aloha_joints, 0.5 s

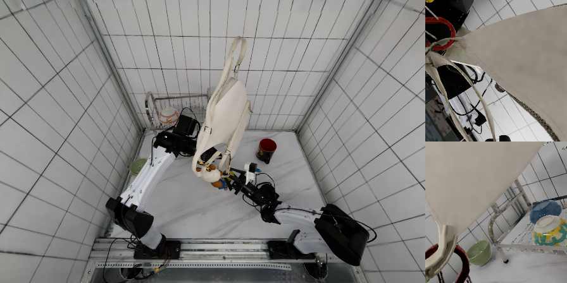R joints 45 80 23 64 -5 32, 273 -13 232, 64 76 12, 70 -51 -51, 59. L joints -25 94 105 -65 61 -96, 269 22 361, -10 -92 -39, 80 -31 52, 2. Camera -89 67 900, 63 -1 -77, 0 -100 1
[-0.429, 1.643, 1.839, -1.126, 1.059, -1.683, 0.03, 0.791, 1.398, 0.401, 1.120, -0.085, 0.559, 0.64]

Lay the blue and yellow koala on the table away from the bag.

[-0.428, 1.640, 1.835, -1.112, 1.061, -1.682, 0.00, 0.800, 1.441, 0.383, 1.225, -0.074, 0.563, 0.58]
